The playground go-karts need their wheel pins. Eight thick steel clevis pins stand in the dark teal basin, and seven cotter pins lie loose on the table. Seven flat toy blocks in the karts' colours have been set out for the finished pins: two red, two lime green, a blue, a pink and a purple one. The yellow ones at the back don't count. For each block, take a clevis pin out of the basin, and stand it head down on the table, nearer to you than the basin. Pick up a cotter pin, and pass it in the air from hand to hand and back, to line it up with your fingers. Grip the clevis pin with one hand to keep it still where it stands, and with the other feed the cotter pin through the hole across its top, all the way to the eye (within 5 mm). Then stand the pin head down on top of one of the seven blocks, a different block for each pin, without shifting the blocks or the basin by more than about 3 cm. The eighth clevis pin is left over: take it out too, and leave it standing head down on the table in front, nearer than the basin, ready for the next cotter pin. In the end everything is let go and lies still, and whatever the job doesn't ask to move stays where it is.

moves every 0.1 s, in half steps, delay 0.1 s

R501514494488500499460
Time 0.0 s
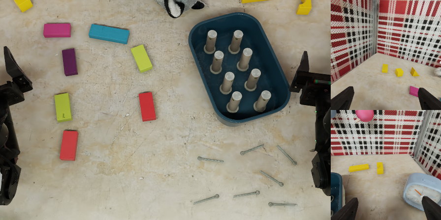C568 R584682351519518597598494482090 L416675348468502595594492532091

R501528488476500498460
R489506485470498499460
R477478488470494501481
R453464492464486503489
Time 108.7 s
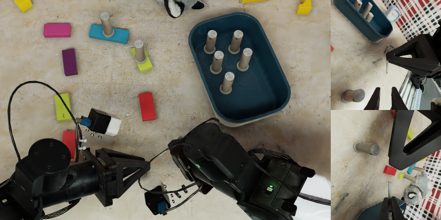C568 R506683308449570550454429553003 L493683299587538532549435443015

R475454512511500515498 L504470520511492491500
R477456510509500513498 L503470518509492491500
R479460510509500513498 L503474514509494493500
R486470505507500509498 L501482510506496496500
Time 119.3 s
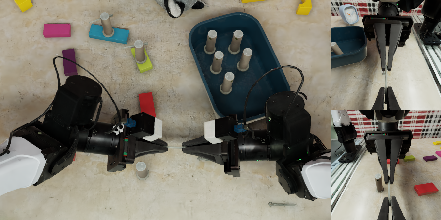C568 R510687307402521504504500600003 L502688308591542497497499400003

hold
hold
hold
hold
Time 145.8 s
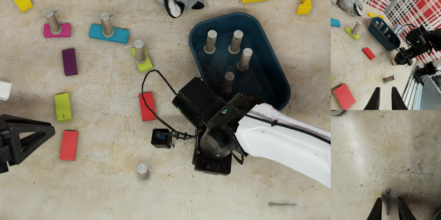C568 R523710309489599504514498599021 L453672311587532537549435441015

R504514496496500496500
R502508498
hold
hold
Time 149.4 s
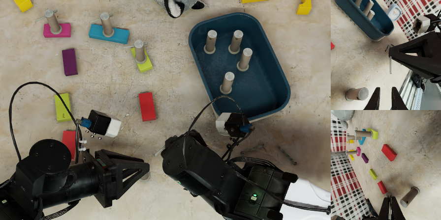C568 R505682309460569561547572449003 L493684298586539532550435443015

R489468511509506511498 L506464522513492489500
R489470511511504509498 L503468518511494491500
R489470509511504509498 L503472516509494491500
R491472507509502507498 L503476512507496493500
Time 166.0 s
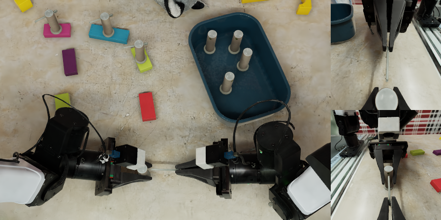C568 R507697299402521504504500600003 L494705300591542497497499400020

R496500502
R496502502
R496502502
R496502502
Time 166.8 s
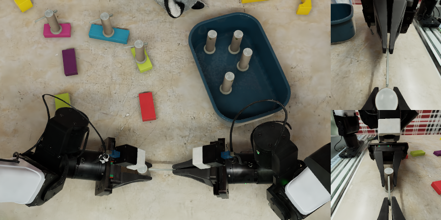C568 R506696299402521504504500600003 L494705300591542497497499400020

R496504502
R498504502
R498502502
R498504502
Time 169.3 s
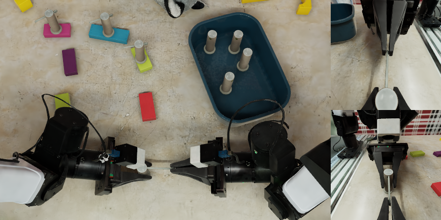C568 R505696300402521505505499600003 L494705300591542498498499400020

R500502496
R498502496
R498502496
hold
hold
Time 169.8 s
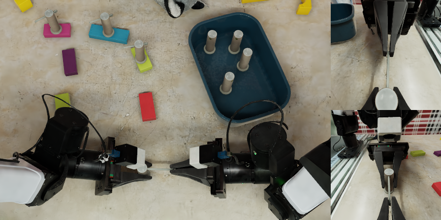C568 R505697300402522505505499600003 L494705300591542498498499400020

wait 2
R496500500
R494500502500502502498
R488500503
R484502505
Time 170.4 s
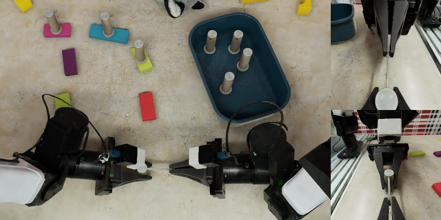C568 R504696300402521505505499600003 L494705300591542498498499400020

R476502506
R470502506
R468502507
R468502507
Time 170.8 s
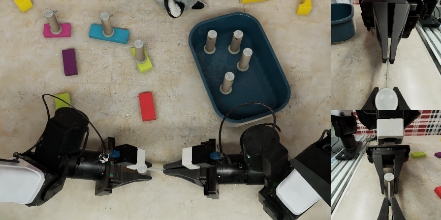C568 R501696300402521506505499600003 L494705300591542497497499400020

R470502506
R470502505
R474502504
R478502504
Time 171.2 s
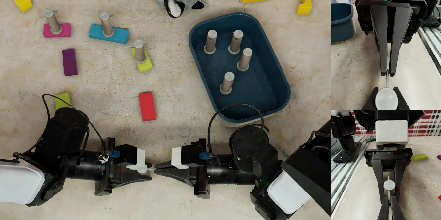C568 R497696300402521506506499600003 L494705300591542497497499400020

R484502503498498500498
R486502503
R490502503
R492502503
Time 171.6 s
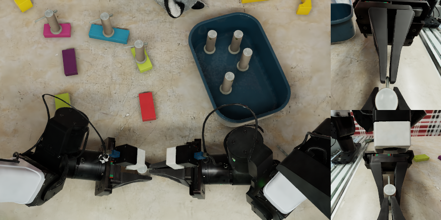C568 R495696300402521506506499600003 L494705300591542497497499400020

R492502503
R494502502
R494502502
R496502502
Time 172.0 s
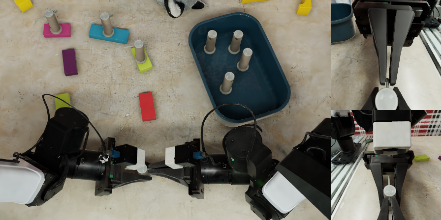C568 R495696300402521506506499600003 L494705300591542497497499400020

hold
hold
hold
hold
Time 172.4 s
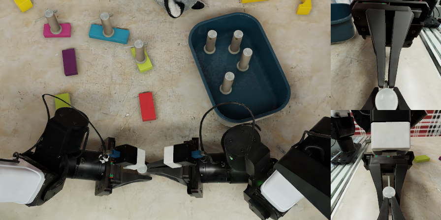C568 R494696300402521505505499600003 L494705300591542497497499400020

R500502500500500500531
R500502500500500500531
R500502500500500500522
hold
hold
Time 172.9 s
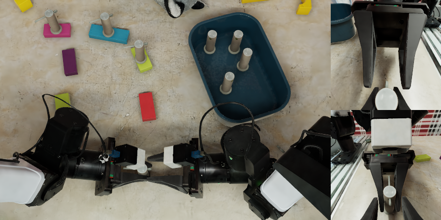C568 R494697300402521505505500600032 L494705300591542497497499400020

hold
R513504491498496498500
R527512482494492495500
R561520483483496485500
R590526490472504476500
R587470511480514478500 L495500492494500502490
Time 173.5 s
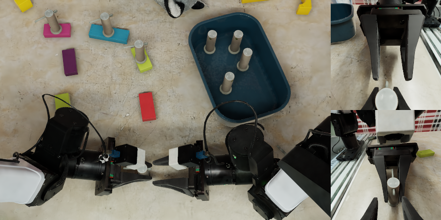C568 R499699299403524502504505600033 L494705300591542497497499400020

R570426518490518479500 L491500487489502507490
R559414537494522476500 L489476487490502505490
R559432559489530469500 L489452487492504503490
R569490581476540458500 L480434506500504498490
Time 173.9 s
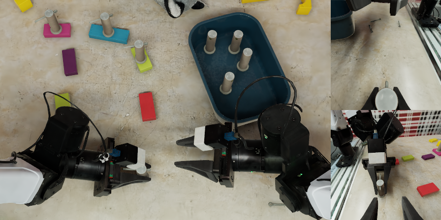C568 R508681306404526513514501599033 L493704299589545496498496400020

R577528580468544451500 L474428528506500496490
R580548574466542449500 L454448552504494496490
R580544574468542449500 L439466559499492494490
R576540574470540448500 L429480566498488494490
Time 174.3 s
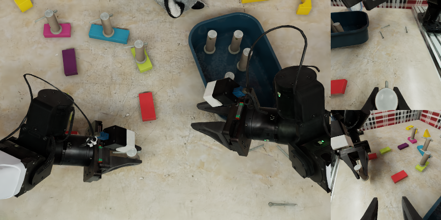C568 R517677321415544529535506593033 L488695308589545504505500400020

R578536572472538448500 L430486570497486492490
R580532570471536446500 L431488568497486492490
R582530569471534446500 L433488568497484490490
R582528569472530448500 L436484570499484490490
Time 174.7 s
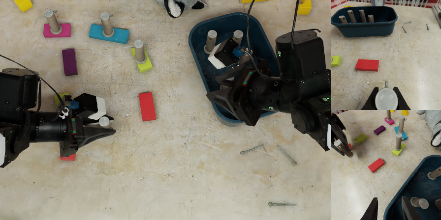C568 R526679336433564537553507584033 L474695323587546518520500402020

R584526569470528448500 L436484570501484490490
R585522579474526454500 L436484572501484490490
R582516589479522460500 L436484572501482490490
R573526580483518467500 L434484574499484490490
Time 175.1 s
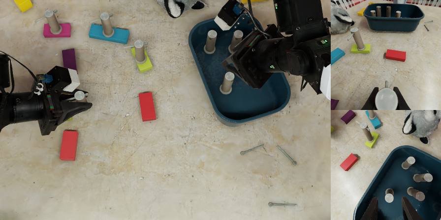C568 R535680352453579538566503575033 L462695336583546531534500406020

R564538567486514473500 L434484574499484488490
R546550522484506479500 L434484574499486488490
R532552495487502485500 L438486569501488488490
R523534484489500489500 L451484558499494488490
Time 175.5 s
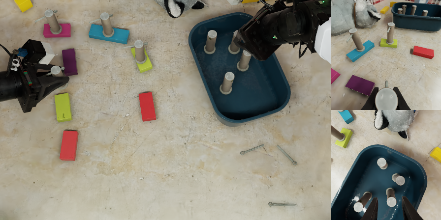C568 R542685364464586537571500570033 L449695350578546541546501411020

R519520484493500493500 L460484550501498490490
R517514487495500492500 L475482534501502490490
R517516487493500493500 L486484519501504490490
R515514487493500493500 L498486504501506488490
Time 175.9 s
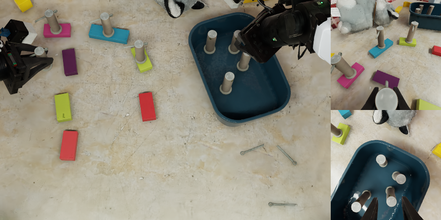C568 R543686364465586536571500570033 L441695360576546546552502414020

R515514487496500494500 L506486496501508488490
R513514489496500494500 L509486493501508488490
R511510489496500496500 L508484495501508490490
R506502496 L508484495501508490490
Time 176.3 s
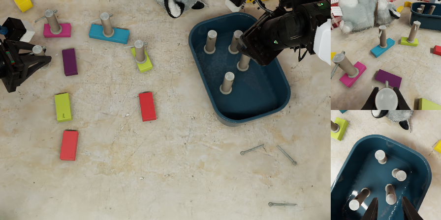C568 R544688363466588534571500570033 L440695361576546546551501414020

L508484495501506490490
L508488495501506490490
L506492496501504492490
L504494498
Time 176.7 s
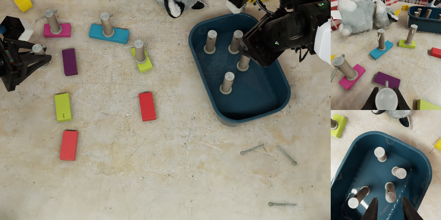C568 R545689362467588533571500570033 L440694360578544545550500413020

hold
hold
hold
hold
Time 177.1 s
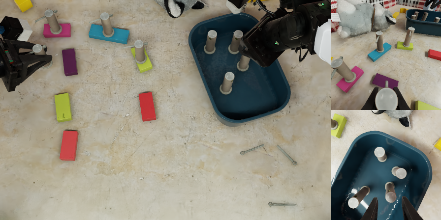C568 R545689362467588533571500570033 L441693360580542544549499413020

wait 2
R501504508504500502500 L501500510500496502490
R503514518508500501500 L505500518502494502490
R505540512504500502500 L522502526
R504564506502500500500 L537508533
R502564502 L553518532500498504490
R498554502498498500500 L559528529500500504490
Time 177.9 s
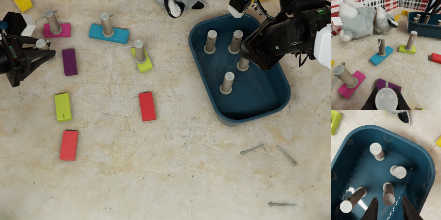C568 R546694362467588534571500570033 L444692363580540545549499413020

R497528510 L538534523
R497510514 L520536518500496504490
R497506510 L503530514500494504490
R497506508 L499526510501494506490
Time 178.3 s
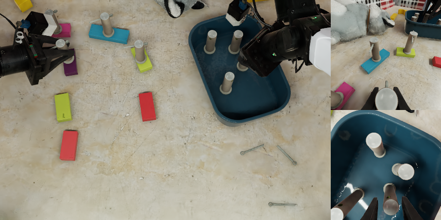C568 R546698361468589532571500570033 L452697365581540542546498411020

R497506506 L499522506501494506490
R497506506 L498522504501494506490
R498508504 L498520502500494504490
R498506502 L498520500498494504490
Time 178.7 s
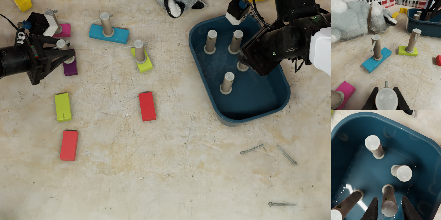C568 R546699362468588533571500570033 L451698366581540543547499412020

R498504500 L500518498498496504490
L500518498498496504490
L500518498498496504490
L500516498498496504490
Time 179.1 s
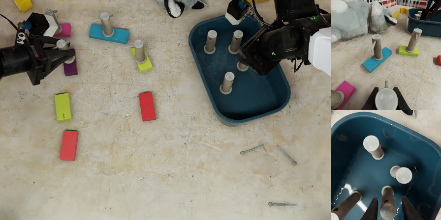C568 R546699363467588534571499570033 L451699366581540543547499412020

L498514498498496504490
L498508500
L498504502
hold
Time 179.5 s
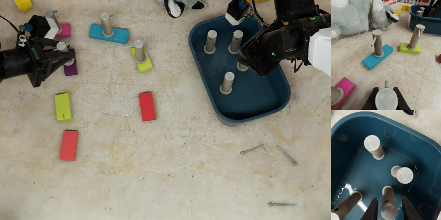C568 R546699362467588533571500571033 L451700366579542544549499413020

hold
hold
hold
R500500500500500500467 L502500500500500500519
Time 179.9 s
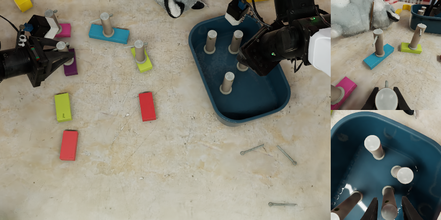C568 R546699362467588533571500571033 L450701366579542545549500413020

R500500500500500500467 L502500500500500500519
R500500500500500500481 L502500498500500500517
R500500500500500500481 L502502496
R500500500500500500481 L502504496
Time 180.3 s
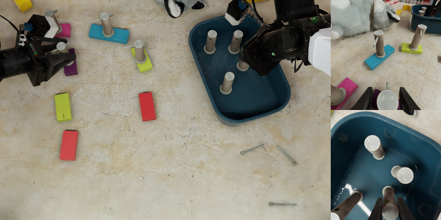C568 R546699362467588533571500571020 L450700366579542545550500413037

L502502496
L502502496
R503494492496500498490 L499498486492502499500
R504490482492500499490 L496492476488504499500
R504464478490500497490 L486458471488502497500
R506440471488500497490 L478420472492502497500
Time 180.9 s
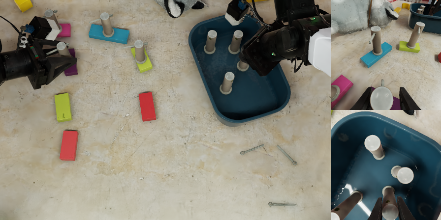C568 R546699362467588533571500571020 L451702364579544542549495413037

R502396482492500499490 L471380468495500492500
R500356500504498500490 L469360464497498490500
R493338509514498503490 L484384431487494483500
R488340505516496503490 L500416402472494476500
